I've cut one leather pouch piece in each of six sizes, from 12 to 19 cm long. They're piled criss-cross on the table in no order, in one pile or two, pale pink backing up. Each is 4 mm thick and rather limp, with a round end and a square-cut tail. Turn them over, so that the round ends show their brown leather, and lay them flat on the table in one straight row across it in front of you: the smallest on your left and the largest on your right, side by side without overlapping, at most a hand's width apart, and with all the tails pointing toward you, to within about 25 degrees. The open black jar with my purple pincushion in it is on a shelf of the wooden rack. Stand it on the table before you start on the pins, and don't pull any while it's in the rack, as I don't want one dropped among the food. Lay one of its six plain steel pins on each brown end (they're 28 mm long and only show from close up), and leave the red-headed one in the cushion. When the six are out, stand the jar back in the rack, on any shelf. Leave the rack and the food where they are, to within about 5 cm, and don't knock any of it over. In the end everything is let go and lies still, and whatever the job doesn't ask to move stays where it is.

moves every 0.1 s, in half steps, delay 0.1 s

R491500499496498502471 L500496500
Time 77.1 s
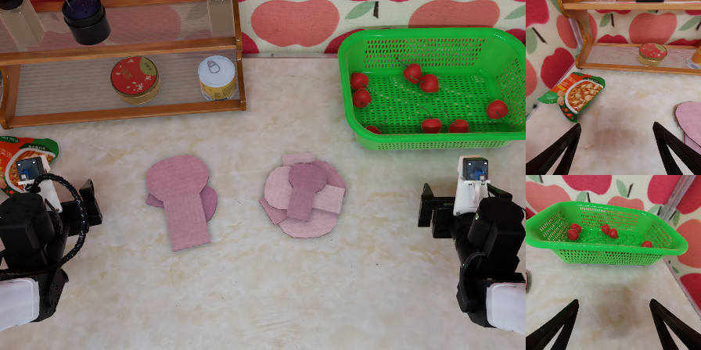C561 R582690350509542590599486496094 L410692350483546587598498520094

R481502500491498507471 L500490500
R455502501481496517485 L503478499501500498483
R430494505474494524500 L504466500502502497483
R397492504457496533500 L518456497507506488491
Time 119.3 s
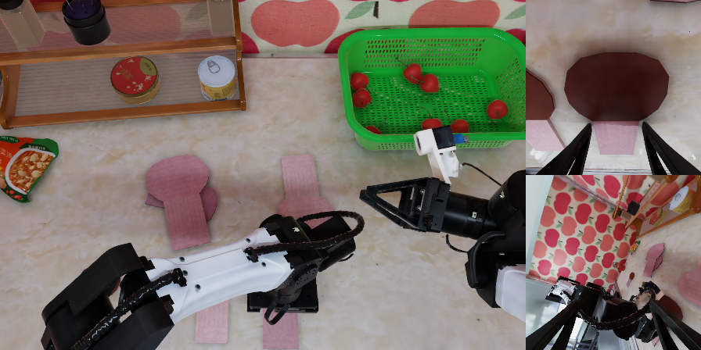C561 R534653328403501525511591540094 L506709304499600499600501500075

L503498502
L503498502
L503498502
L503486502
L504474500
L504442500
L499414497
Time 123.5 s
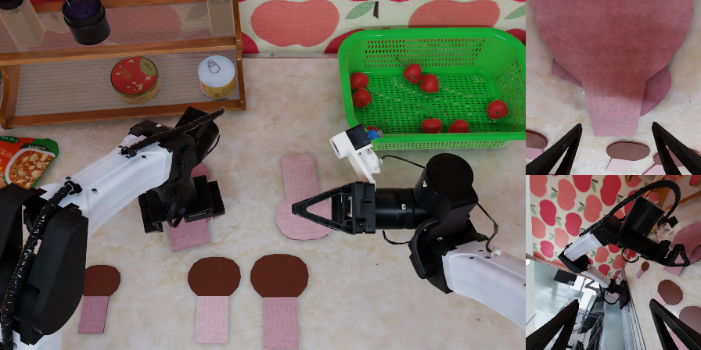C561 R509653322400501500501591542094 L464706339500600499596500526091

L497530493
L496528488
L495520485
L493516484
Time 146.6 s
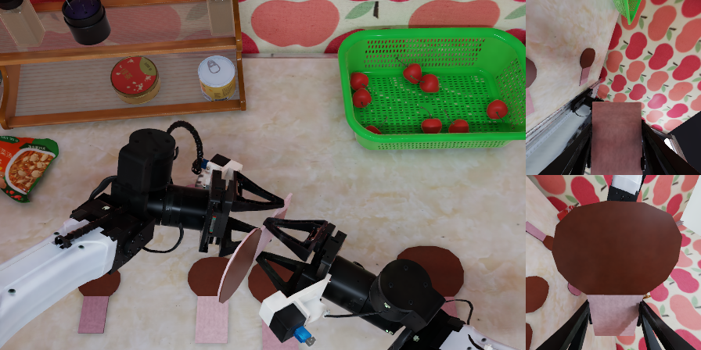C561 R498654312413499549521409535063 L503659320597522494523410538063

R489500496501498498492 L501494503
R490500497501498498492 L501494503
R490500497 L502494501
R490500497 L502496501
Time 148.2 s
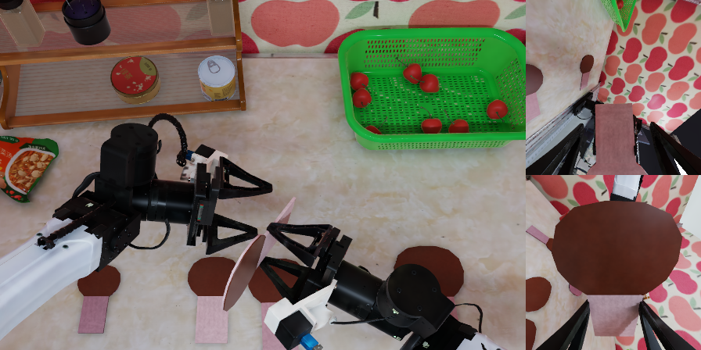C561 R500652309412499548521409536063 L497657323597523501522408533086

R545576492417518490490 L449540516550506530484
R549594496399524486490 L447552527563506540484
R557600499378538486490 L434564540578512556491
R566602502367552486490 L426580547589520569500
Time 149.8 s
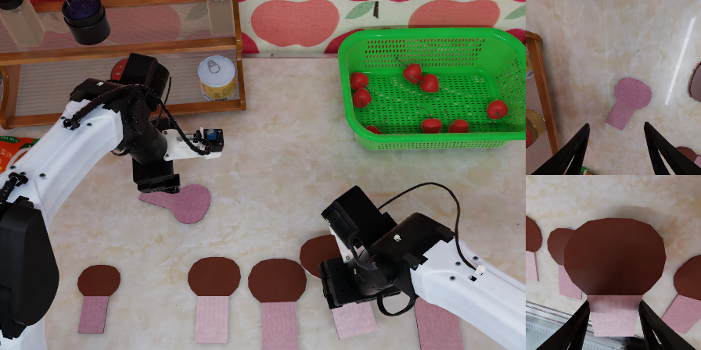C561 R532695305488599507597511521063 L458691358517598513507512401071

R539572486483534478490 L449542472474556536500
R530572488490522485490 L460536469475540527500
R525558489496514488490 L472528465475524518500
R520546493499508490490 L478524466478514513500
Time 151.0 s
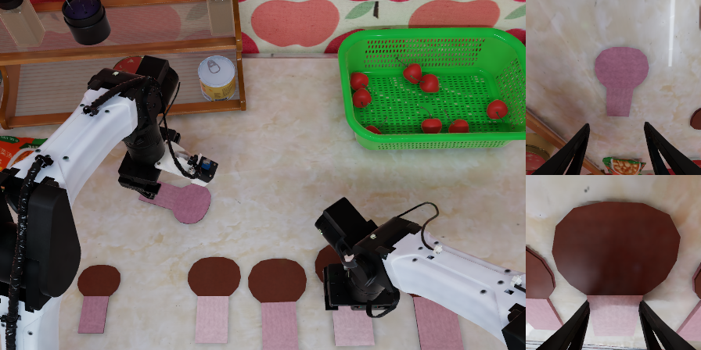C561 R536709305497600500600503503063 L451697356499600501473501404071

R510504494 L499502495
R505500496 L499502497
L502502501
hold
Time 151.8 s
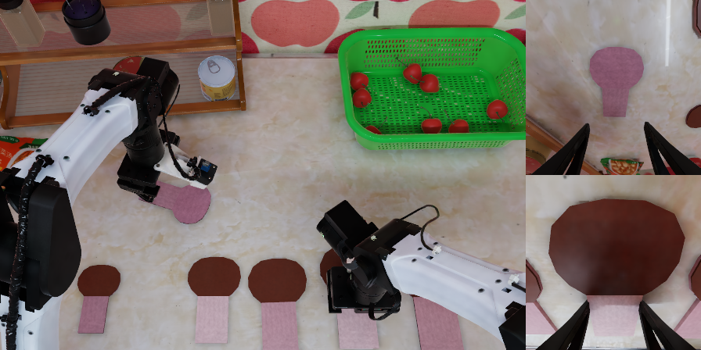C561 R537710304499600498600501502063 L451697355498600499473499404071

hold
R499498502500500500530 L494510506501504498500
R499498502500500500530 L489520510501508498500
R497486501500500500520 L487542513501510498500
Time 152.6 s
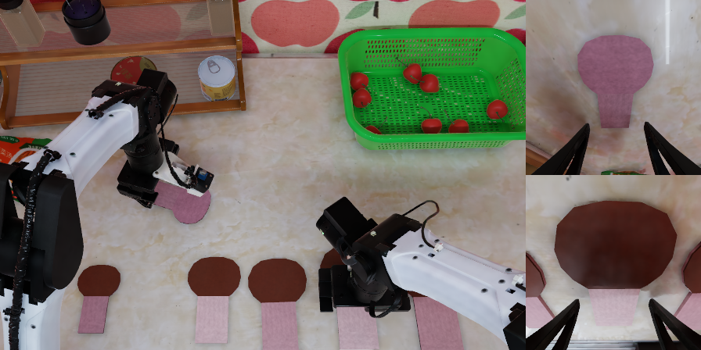C561 R537706304500600497600500502091 L449706356498600497470497405071

R499388497502500504492 L500530512505506499500
R497408493501504517495 L498524503504504498500
R491428495503506530500 L497522501
R476438502510508557500 L497516498
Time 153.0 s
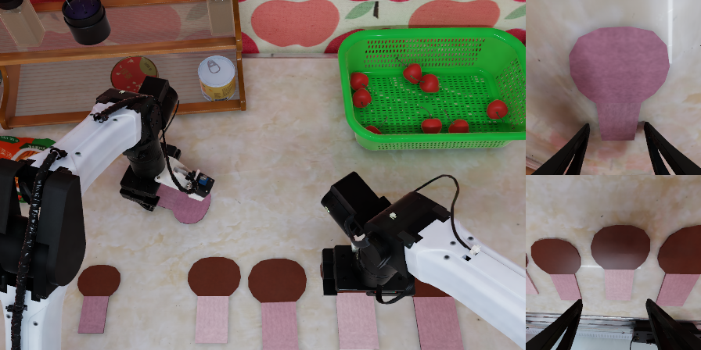C561 R536690306494600502600506501084 L449710356498600498469498405071

R456438511520506580500 L497512498
R434432521531496605500 L496512495
R412418534546486623500 L496512495
R395402547559470631500 L496512495
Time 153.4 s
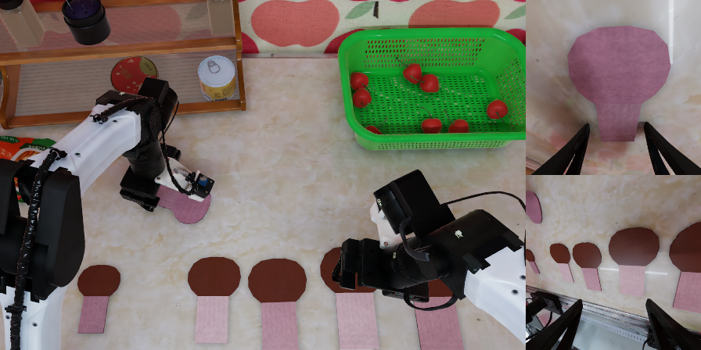C561 R534682306462592512592539493084 L449710356498600499469499405071

R388384552572458634500 L496512495
R387366554584442625500 L496512495500504500466
R393352550594434616500 L496512495500504500466
R407350542598432598500 L495512492498504499482
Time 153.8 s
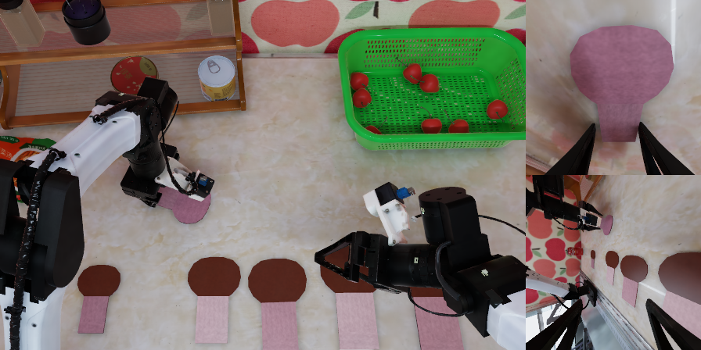C561 R522675312418553522556581514084 L449710357499600500469500405051

R421356532600432585500 L495510492497502501491
R438372519595438568500 L495510492497502501491
R452386506588444555500 L495510492497500501491
R469406493572456539500 L495498492
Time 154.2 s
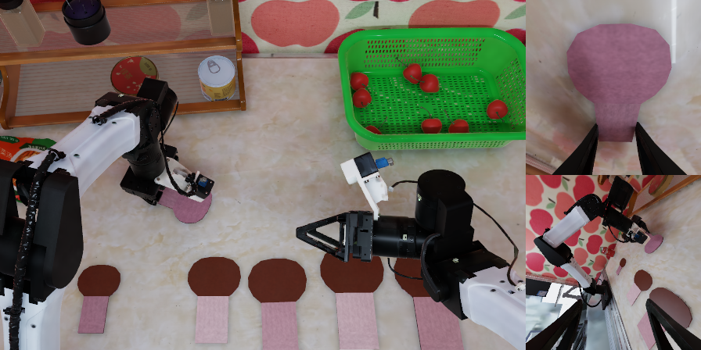C561 R512665319402517513521586546084 L449710357499600501468501405047

R480418486558468528500 L495486492
R491430483545480518500 L495456492
R495452485532486512500 L498424492498498499490
R496470488521490508500 L508394486506486490490
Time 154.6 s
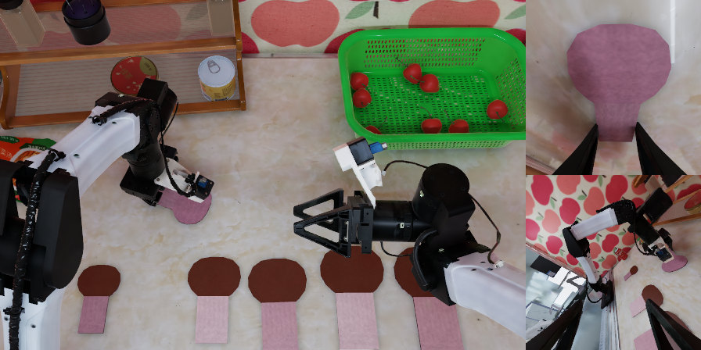C561 R509657320400504503505577564084 L449710356498600499468499405047

R496476491518492506500 L521372489517474480490
R497480493516492505500 L540372475527454463490
R497482493514494504500 L556384464532438447490
R498488496510496503500 L580402452532422423490
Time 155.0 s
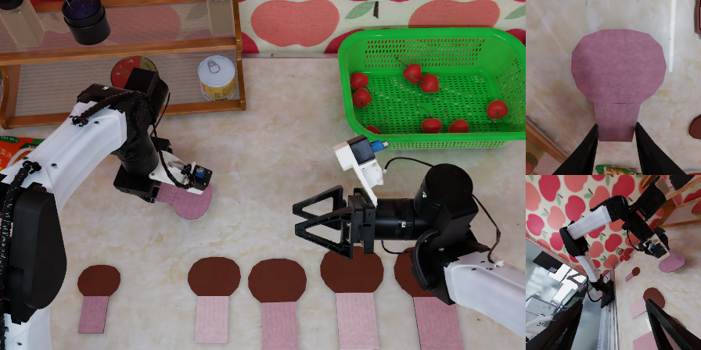C561 R509655319400502501502573568084 L450697351506600504480505402047

R499494497506498501500 L602406461534412404490
L624394464525410380490
L638378471518414364490
L651362473502432352490
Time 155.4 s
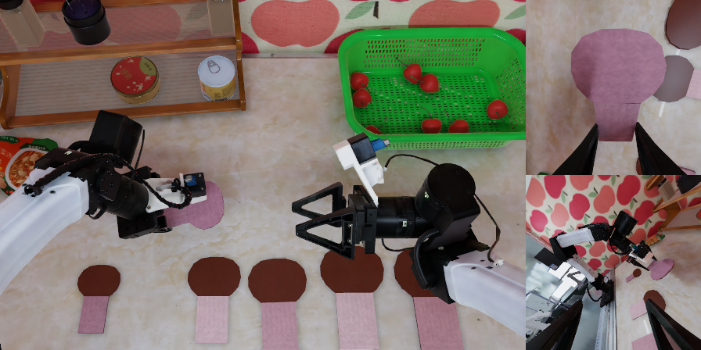C561 R509653319400500499500571570084 L459691335538590521527511404046

L651354469489450347490
L649344465472476351490
L642338454464496357490
L631334452463516375490
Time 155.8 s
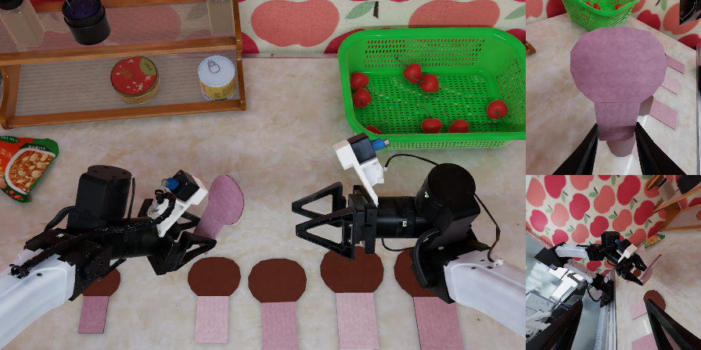C561 R509653319400500499500571571084 L478683325578555530551472419046

L615338447464530392490
L591356452471538415490
L572374454478538436490
L549394461488532453490
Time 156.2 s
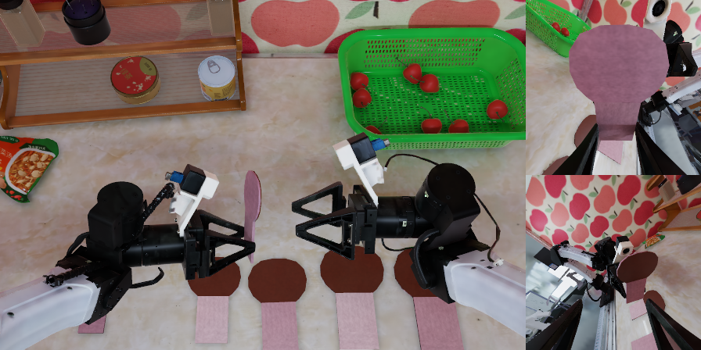C561 R509653319400500499500571571084 L495671318597519513522433429046

L535410469497526466490
L520428482505516475490
L512440491510510483490
L509448496515506486490
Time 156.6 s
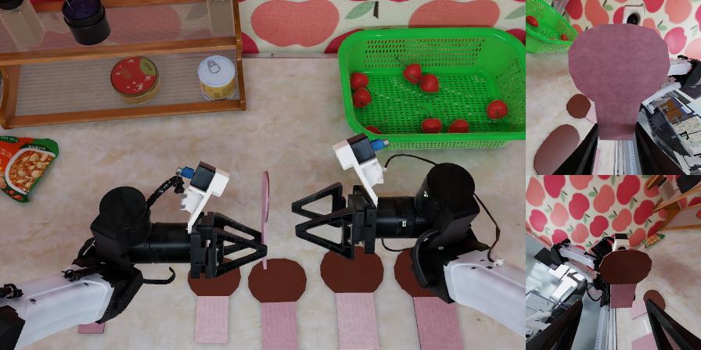C561 R509654319400501499500571570084 L499664313600506502506424435046

L508454498516504489490
L510456499516504489490
L509460501515504490490
L507464500514502492490
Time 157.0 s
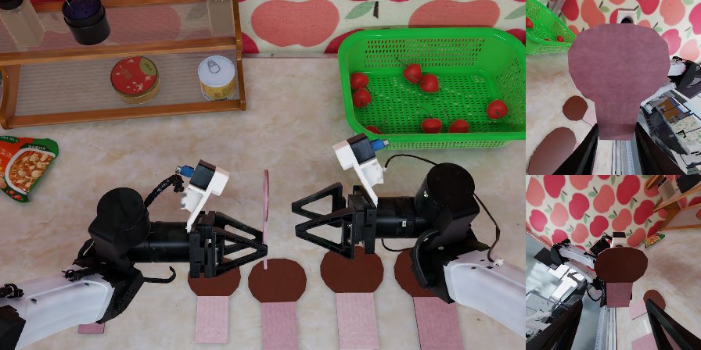C561 R509654319400501499500571570084 L499663313600504501504425434046

L505472503510500494490
L502482501507500497490
L502488501
L500490500
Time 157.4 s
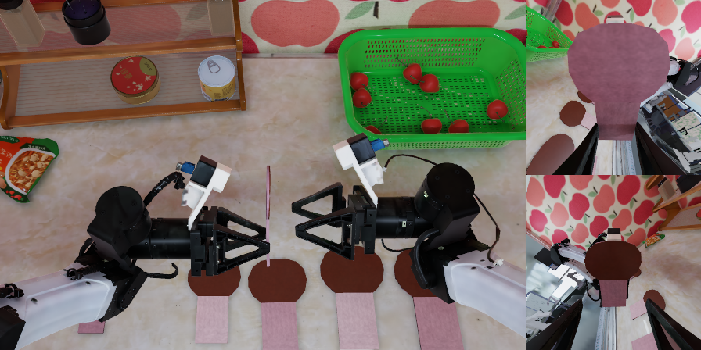C561 R509654319400501499500571570084 L500659313600501499500428431046

L500494500
L500494500
hold
hold
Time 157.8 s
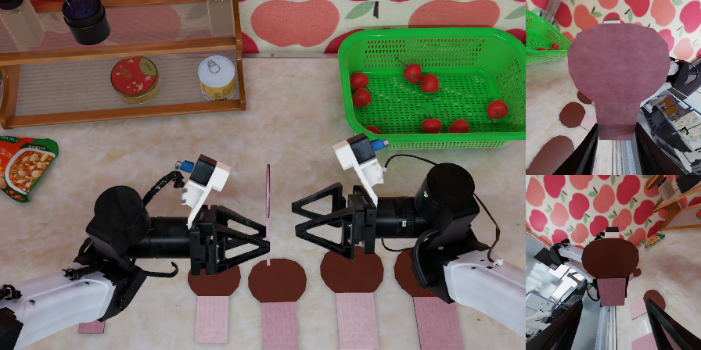C561 R509654319400501499500571570084 L500658313600500499500429430046

hold
hold
L499504502
hold
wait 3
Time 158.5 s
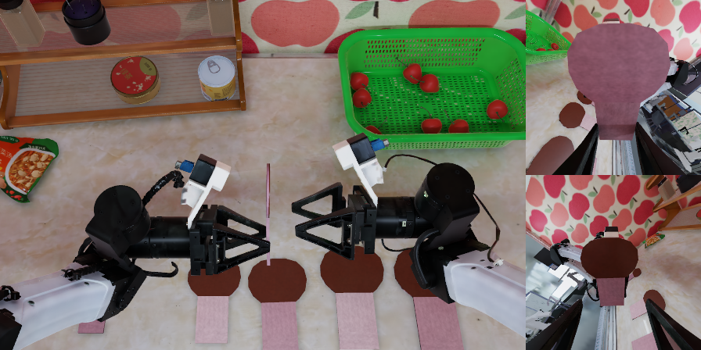C561 R509654319400501499500571570084 L500658313600501499500428430046

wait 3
R491496499
R483492497503502502500
R472486497505502503500
R466482498507504504500
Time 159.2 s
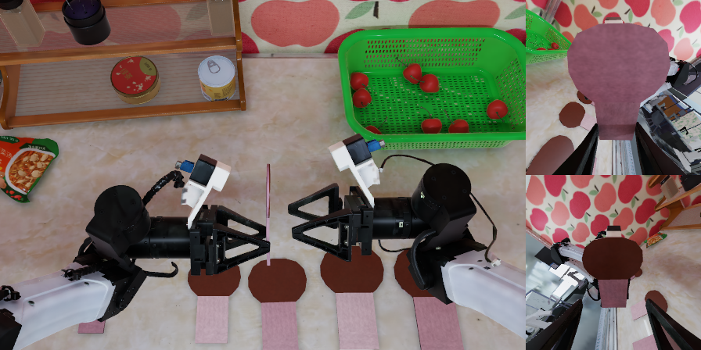C561 R507653317400501498499571571084 L500658313600501499500428430046

R469482505507506504500
R476486509505508503500
R481490512502508504500
R479496511501508503500
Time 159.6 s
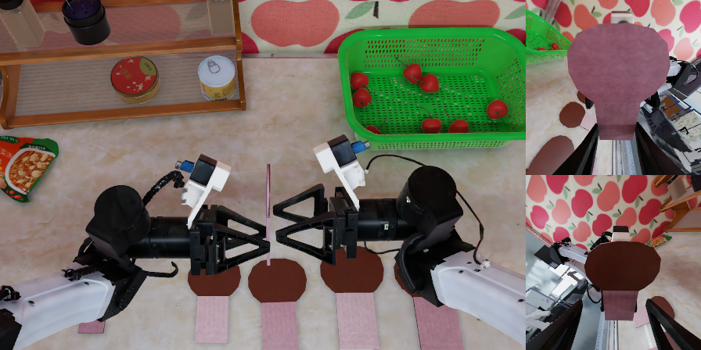C561 R502651316400500497498569573084 L500658313600501499500428430046

R479500511501506503500
R479506511
R486512515497506501487
R492514514497506501487
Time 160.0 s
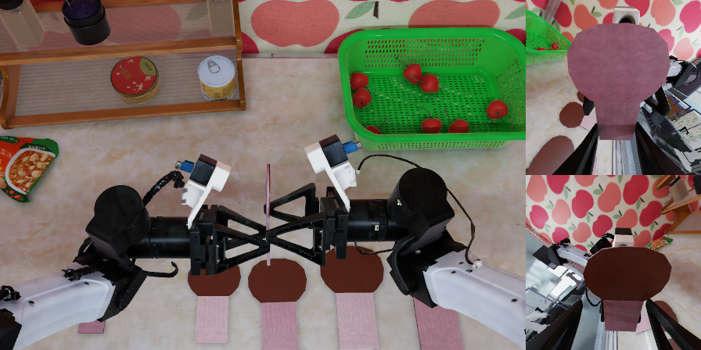C561 R499651316400499498498568573081 L500658313600501499500428430046

R497510512500504500460
R498506511500504500466
R499504509500504500483
R500502504502502501492 L499504502
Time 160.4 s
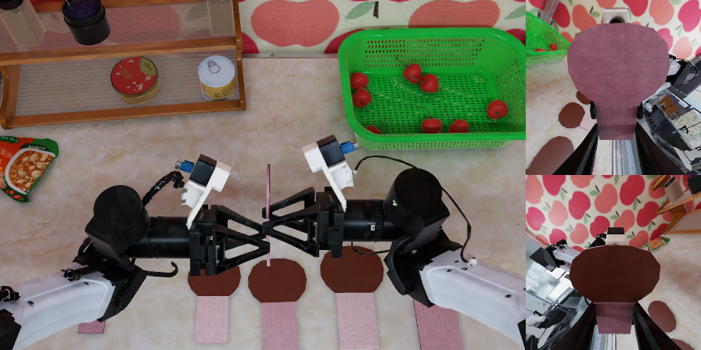C561 R499652317400499500499569573046 L500658313600500499499429429046

R500502504502500501492 L499504502
R500502504502500501492 L500504500
R499500502
R499500502
L500502500497500501525
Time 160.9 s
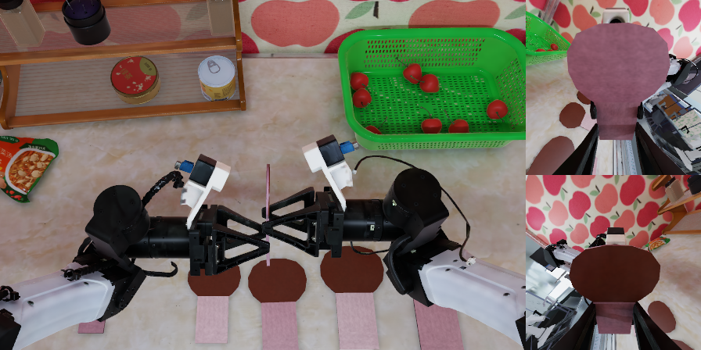C561 R498652317400499500499569573046 L500658313600501499500429429046

L500502500497500501525
L500502500498500499517
hold
hold
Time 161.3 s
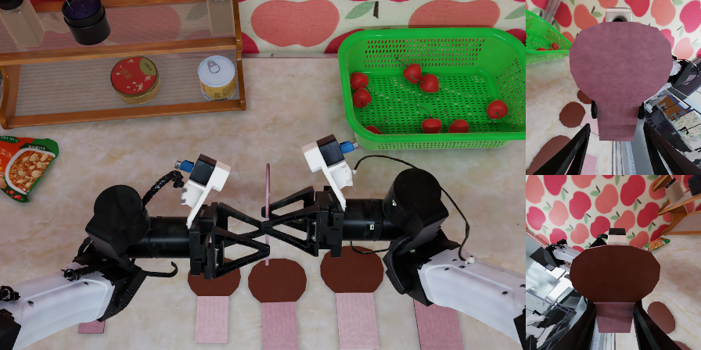C561 R498652318400499500499568573046 L500658313600501499500428430069

hold
R509502501 L488502500
R519502500 L477502500
R531502500 L452504506502496501500
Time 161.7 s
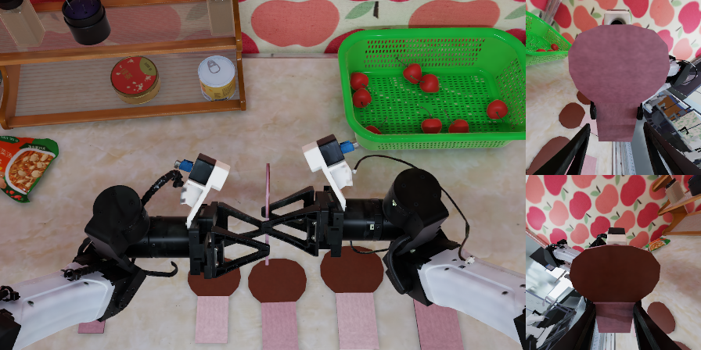C561 R498652318400499500499568573046 L500658313600500500500429430069

R541502497 L429502514503492502500
R536504494496500500490 L424496527511484502500
R524506487492500498490 L431490533515480502500
R500514481480500495490 L434494552519470504518
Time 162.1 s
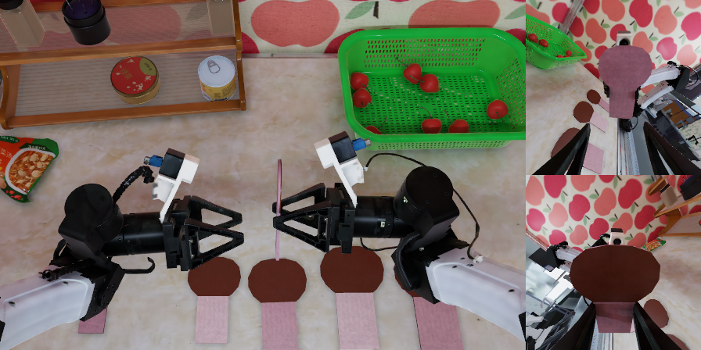C561 R502653319400499501500568573046 L490658318600500509507429429069

R484522479468502490490 L429498569519460507518
R462544477448508481490 L413500595523444512510
R444560476435512473490 L400498613527434516500
R427576478422520458490 L389496632531424523500
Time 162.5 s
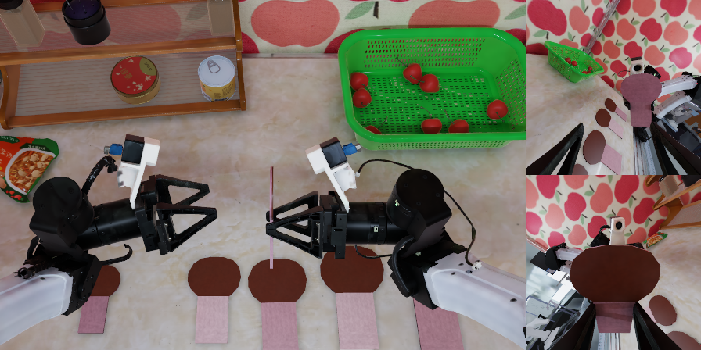C561 R500654317400501501502573568046 L480658328597501526521435427087

R419586484414528444490 L382490644532420528500
R413594486416534427490 L377484652531416535500
R414608484417536413490 L370490655528414540500
R420632482424536397490 L365502657518412544500
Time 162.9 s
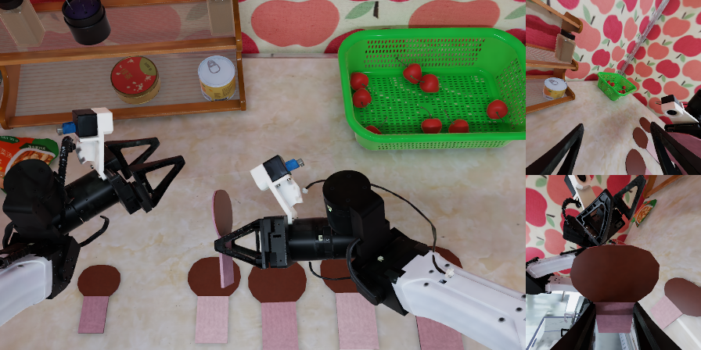C561 R481661312404526503525589537046 L461655350576504565559452435087

R432654478430536384490 L360512657515410546500
R446660470444534376490 L360510649508412549500
R460652465457530372490 L361508640505414550500
R480642463472524379490 L368506624500422547500
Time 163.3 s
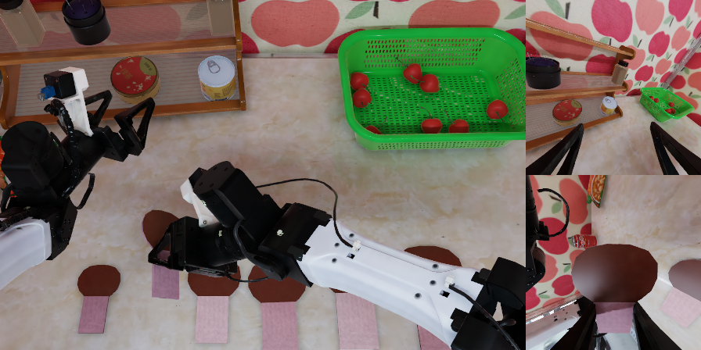C561 R459675310426567500567574511046 L444655374541509591588471463087

R500634465482518385490 L377506608498428543500
R524634468489514398490 L393512585494440538500
R535630472495512411490 L407512570492448533500
R551620477495510430490 L428512550491462527500
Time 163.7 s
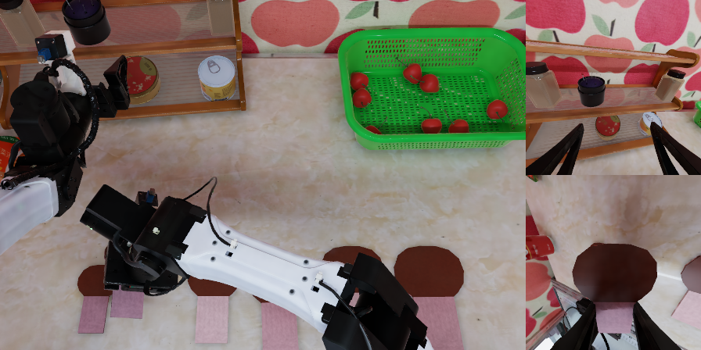C561 R445692306460592499592540505046 L429655391508512599599489493087

R555604482495508446490 L442510538492470521500
R557576487496508460490 L460508520494480515500
R543550495498508473490 L472508511494488510500
R533528496497508482490 L480506507496492507500
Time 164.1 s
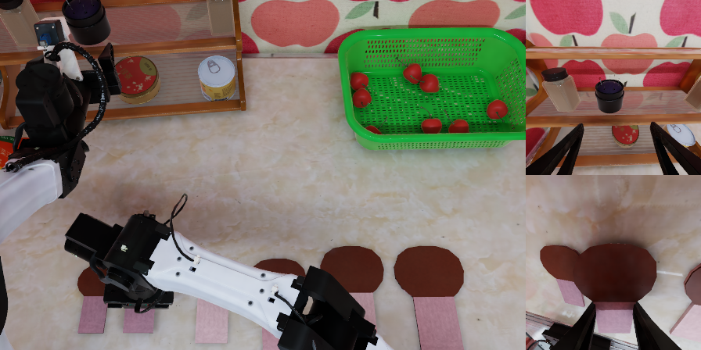C561 R448706304480598499598520504046 L422655396494514599600497507087

R526520495498506485490 L484504507497496505500
R527518493497506486490 L487502506497496505500
R527520493495506485490 L489502507
R528522491495504485490 L490502506
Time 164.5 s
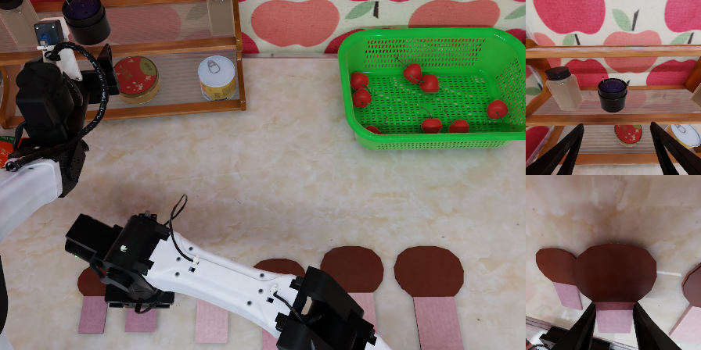C561 R448706305481598500598519504046 L422656396492515599600498508087

R528520491495504485490 L493504503
R525518494497504486490 L496504502
R519516495497504489490
R511510497499502495490
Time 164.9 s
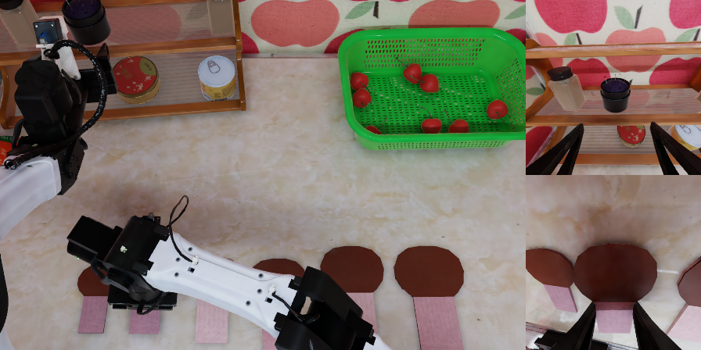C561 R450708304485599499599515502046 L420656397490516598600500510087

R504502498
hold
hold
R503498499500500500530 L500502500
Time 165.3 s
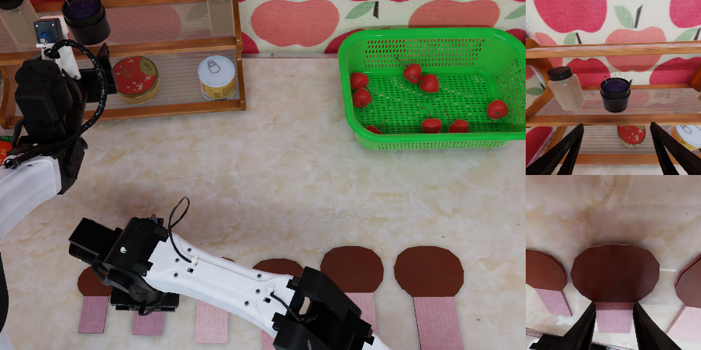C561 R451709304487599498599513501046 L420656397490517598600500510087

R503500499500500500530 L499506502
R505488499499500497520 L497510517
R513480498 L493516531
R522450494 L492510553
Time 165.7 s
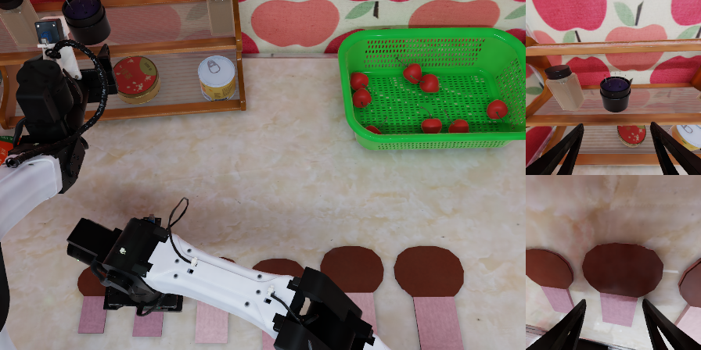C561 R450708304486599499599514501075 L420658399490517598600501510087

R523422493 L491504567
R535406488501500503460 L493498578
R542382488503500507460 L494500580
R550382495507500509460 L495508574
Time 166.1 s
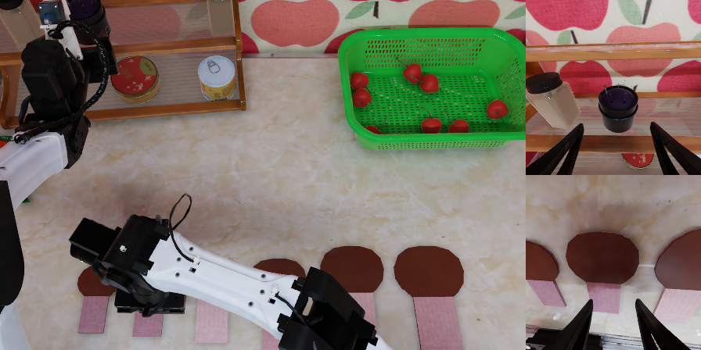C561 R456704301492600496600508501046 L418657410489515598599500511087

R548398505512500512477 L496514565
R569438513514500508486 L498520546494504499500
R578466521516500507500 L500518531494504499500
R601474534521500508500 L503518514496506500500
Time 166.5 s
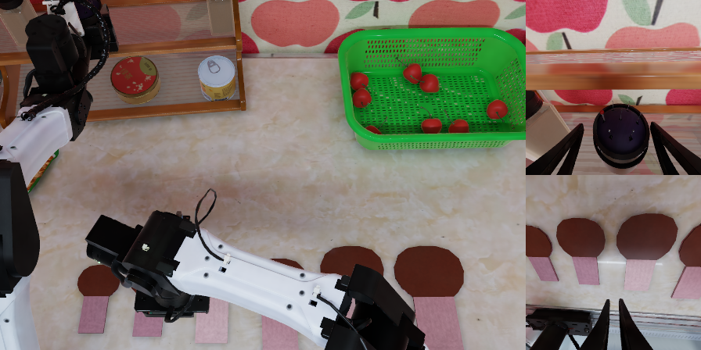C561 R468694298495600498600505501013 L416657421488514598599500512087

R611468548528500512500 L506514506496506500500
R624464553532498512500 L506510501497506498500
R628462555537496513500 L506508501
R629468556538494511500 L506506501
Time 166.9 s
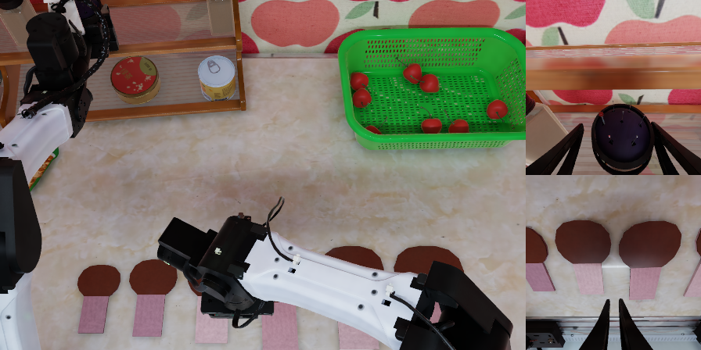C561 R493694299500600505600500499013 L416658422488515598599500512087

R633474554537494508500 L506506501
R629476553536494505500 L506504501500504500470
R624476553535492504500 L504504500500502500470
R603478550533492503500 L502504501500500500484
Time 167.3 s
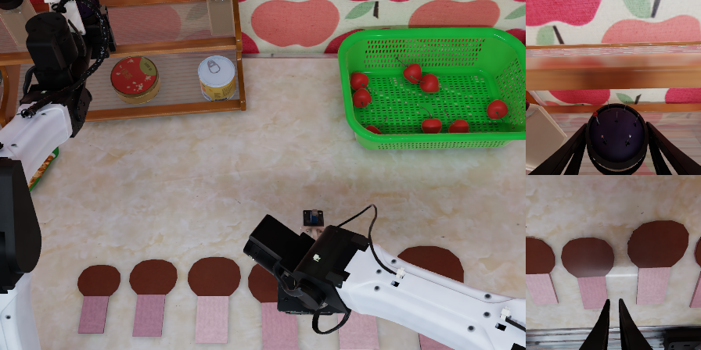C561 R520694303502599517600499498013 L417658422491516598600500509074

R590480544528490503500 L500504500500498500485
R561480539524490503500 L500504500500498500485
R542480535521490503500 L500504500500500500485
R515480530518490506500 L500498500
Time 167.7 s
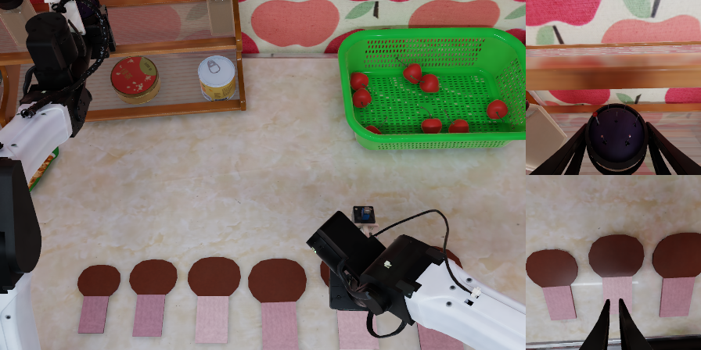C561 R536693306503597525600497498013 L417658422491516598600500509073

R501480526515492506500 L500490500
R492480525513494505500 L500474500
R490480524512496507500 L500460500
R491482523510498506500 L500454500
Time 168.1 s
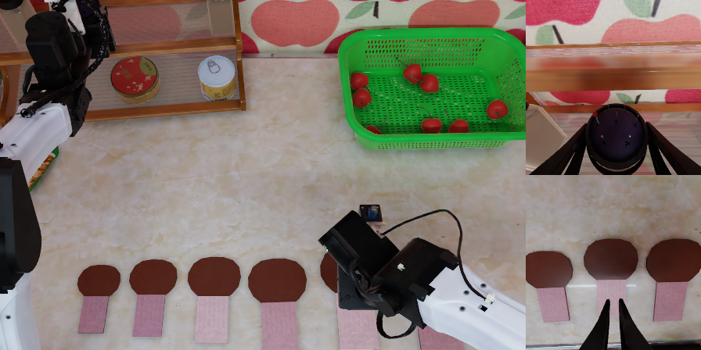C561 R538693307503596528600497501013 L417658422491517598600500509073

R492482521510498506500 L498448499
R491482518509498505500 L499450497
R492486514507498504500 L499450497507498500490
R494490510505500503500 L499450497509498501490
